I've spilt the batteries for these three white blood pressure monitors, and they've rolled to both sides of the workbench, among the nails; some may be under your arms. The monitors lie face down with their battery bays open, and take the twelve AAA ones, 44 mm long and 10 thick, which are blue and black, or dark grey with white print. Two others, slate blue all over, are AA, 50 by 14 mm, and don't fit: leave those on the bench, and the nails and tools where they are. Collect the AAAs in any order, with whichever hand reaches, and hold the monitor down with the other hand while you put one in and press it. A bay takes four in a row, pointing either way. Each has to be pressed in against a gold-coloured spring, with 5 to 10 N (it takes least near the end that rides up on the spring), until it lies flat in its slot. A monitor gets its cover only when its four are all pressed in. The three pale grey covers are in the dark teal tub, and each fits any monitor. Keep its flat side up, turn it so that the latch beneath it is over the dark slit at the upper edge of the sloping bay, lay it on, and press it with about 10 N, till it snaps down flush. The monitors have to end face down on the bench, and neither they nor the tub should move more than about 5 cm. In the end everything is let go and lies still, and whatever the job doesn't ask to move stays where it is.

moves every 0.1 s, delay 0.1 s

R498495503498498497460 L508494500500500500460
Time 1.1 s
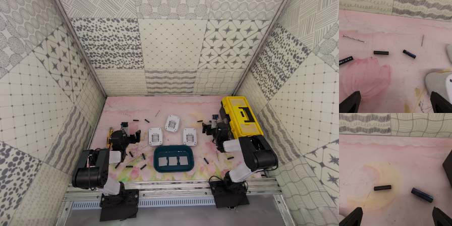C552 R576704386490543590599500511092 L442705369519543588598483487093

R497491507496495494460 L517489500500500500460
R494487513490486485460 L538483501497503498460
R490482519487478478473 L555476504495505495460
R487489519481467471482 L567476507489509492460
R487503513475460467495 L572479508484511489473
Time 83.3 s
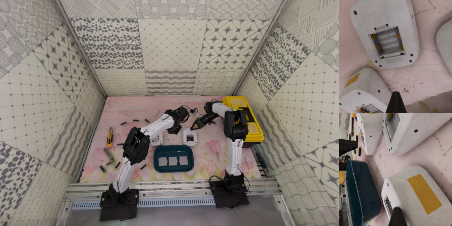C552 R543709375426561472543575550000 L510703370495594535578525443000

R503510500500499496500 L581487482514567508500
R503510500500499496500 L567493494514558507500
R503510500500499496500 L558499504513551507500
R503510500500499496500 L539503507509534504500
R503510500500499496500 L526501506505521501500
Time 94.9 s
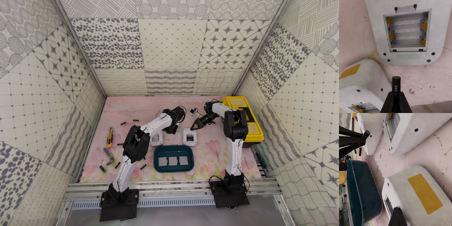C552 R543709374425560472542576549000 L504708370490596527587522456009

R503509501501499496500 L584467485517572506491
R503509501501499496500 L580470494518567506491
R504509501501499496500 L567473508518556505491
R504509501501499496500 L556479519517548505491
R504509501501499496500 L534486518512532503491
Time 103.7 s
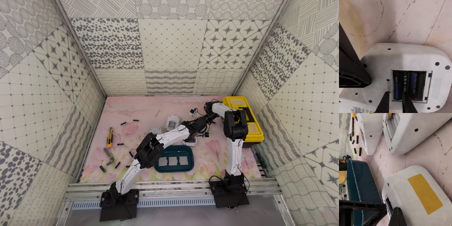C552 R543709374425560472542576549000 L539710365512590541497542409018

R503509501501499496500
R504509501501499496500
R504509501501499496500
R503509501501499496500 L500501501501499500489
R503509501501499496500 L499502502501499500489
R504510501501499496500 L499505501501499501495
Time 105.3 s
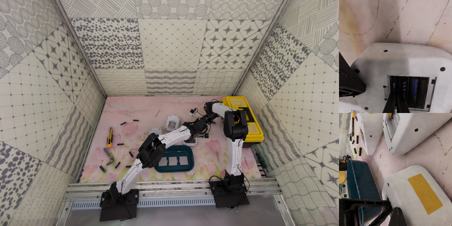C552 R543709374425560472542576549000 L539713365508590542496543410005

R503509501501499496500 L499499498499500497500
R503509501501499496500 L499500498499500497500
R504510501501499496500 L499501498
R504509501501499496500 L499501498
R503509501501499496500 L499501498
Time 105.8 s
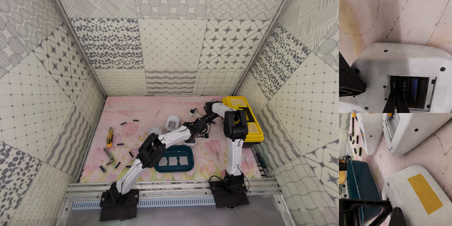C552 R543709374425560472542576549000 L539713365508590543496543410005

R504509501501499496500 L499501498
R504510501501499496500 L499501498
R503509501501499496500 L499501498
R503509501501499496500 L499501498
R504509501501499496500 L499501498
R504509501501499496500 L499501498
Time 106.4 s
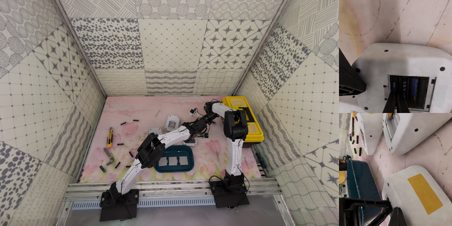C552 R543709374425560472542576549000 L539713365510590542497543410005

R503509501501499496500 L499501498
R503509501501499496500 L499501498
R504510501501499496500 L499501498
R502496501501499496500 L499494496
R500483501501499496500 L499486494
R502474502501499496500 L494477492
R503465503501499497500 L489467491
R490457514 L472449490499499500521
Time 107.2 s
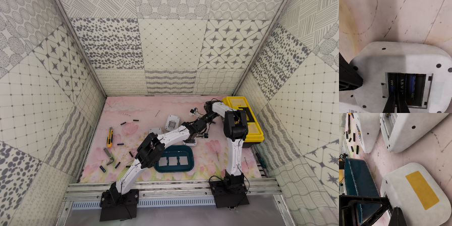C552 R545708375429564471545574550000 L538712364510591540496541409005

R476451523 L459435492500499499521
R457457535497508504500 L440437487499499499512
R443468537493514505500 L428446483497499499500
R435476537488523508500 L421468474494500500500
R433478543488529511500 L423482469492501500500
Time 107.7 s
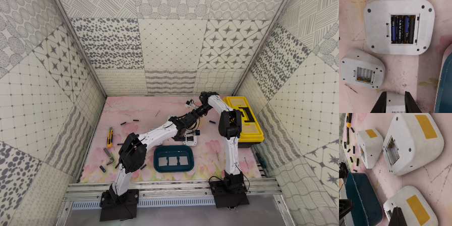C552 R535701388430568476550570551000 L517695357510593534499535406025

R442481542491525511500 L426491467490501499500
R449483542495518511500 L428493466490502498500
R465487529498511511500 L429492467489502498500
R478491513498506510500 L428492465489503498500
R487484502499503509500 L428494464489503499500
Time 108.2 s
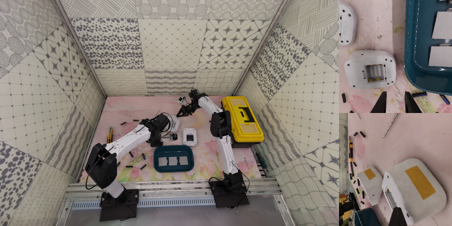C552 R519707401425565488559574532000 L485693343510598519504519402025

R488477501501501509500 L427498460488504499500
R489475501502500508500 L431508455488505500500
R490475501502500507500 L435517452488506500500
R491475501502500506500 L448528451490508500500
R491475500502500506500 L458533454493508500500
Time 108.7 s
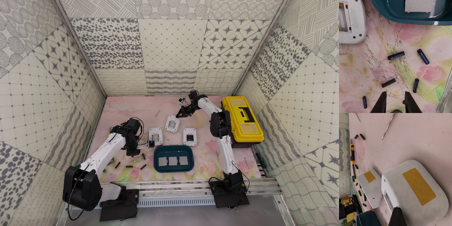C552 R518708402423563488558576529000 L455697327512599504509503400025

R492476500502499506500 L473530465497509500500
R493477499502499506500 L482525477501508500500
R494478499502499505500 L491516493503507500500
R496480500503499503500 L496512502504505500500
R498484501503500502500 L499508507504504500500
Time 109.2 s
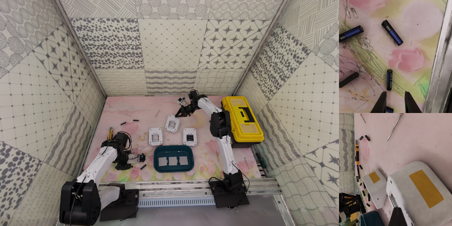C552 R516706401421560488555579528000 L445709312513599496505495400025

R499489501 L499506507503503501500
R500496501 L499503506502502501500
R501502501 L499500505
R501505500 L498499504
R501506500 L498499502
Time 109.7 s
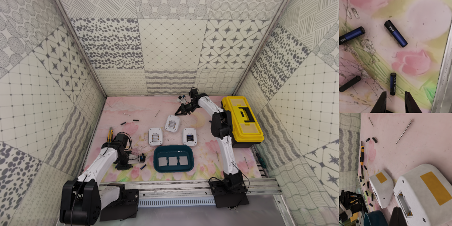C552 R515701402419558489553579530000 L445712313514599499503498400025

R501505500 L498499501
R501505500 L498499501
R501505500 L498499501
R501505500 L498499501
R501505500 L498498502
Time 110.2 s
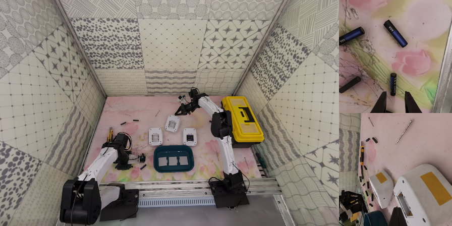C552 R515701402419558490553579531000 L445712313514599498502498400025

R501505500 L498498502
R501505500 L499498502
R501505500 L499498502
R501505500 L499498501
R501505499
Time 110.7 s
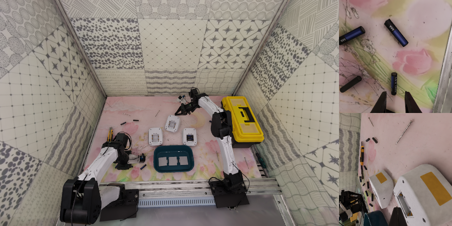C552 R515701402419558490553579531000 L444712314513599499502498400025

R501505500
R501504500
R501503500
R501503500
R501503500
R500502500
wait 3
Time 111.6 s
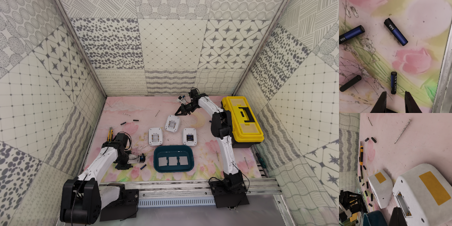C552 R516702402420559490554579530000 L444712314513599498502498400025

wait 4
R500508500 L498509507503501501500
R501514500 L496519514507502503500
R501519499 L496526511505502503500
R501520500 L497532502501501502500
R500516501 L498528497499501501500
R500511503 L498524495498501501500
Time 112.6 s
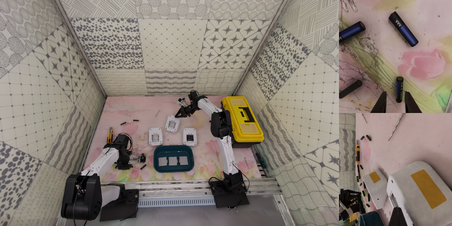C552 R516707401420559488554579529000 L444717315511599501501501400025

R501508503 L498519493497501501500
R501508502 L498517490496501501500
R502510501 L498512491497501501496
R504512501 L499509493
R505512501 L499506499500501500476
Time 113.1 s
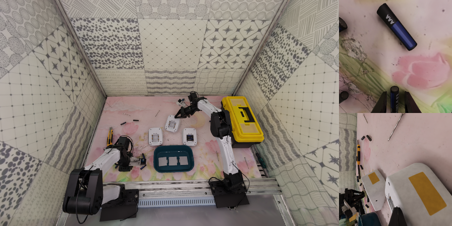C552 R515709401418556488551581530000 L443722314510599498501498400023

R505511501501500497500 L499506502502501500478
R505511501501500496500 L499499501501501500491
R505511501500500496500 L499491499500500500492
R505511501500500496500 L505479503500500500492
R505511501501500496500 L511469509
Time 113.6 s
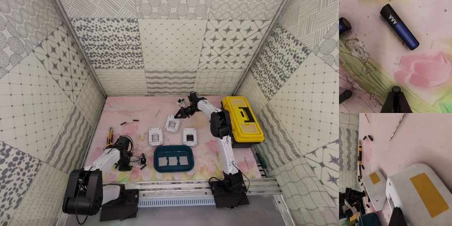C552 R515709400417555488550581530000 L443721315510599500501500400009

R505511501500500496500 L528468524500501499492
R504511500500500496500 L543472532498501498492
R504510500500501496500 L552478541497502495492
R504510500499501496500 L555482545497502491492
R504510500499501496500 L555483549498504487492
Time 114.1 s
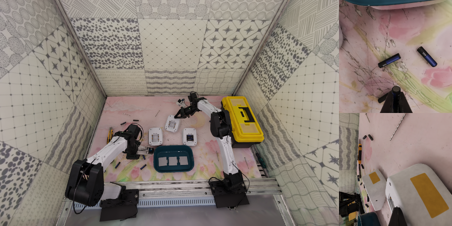C552 R515709400418555488550581531000 L457708330512599503494504400009

R504510500499501496500 L556484550499507485492
R503510500499501496500 L557484552500509483492
R503509500499501497500 L559484552501512482492
R504509500499501496500 L560485552502513482492
R504509500499501496500 L560485552503514482492
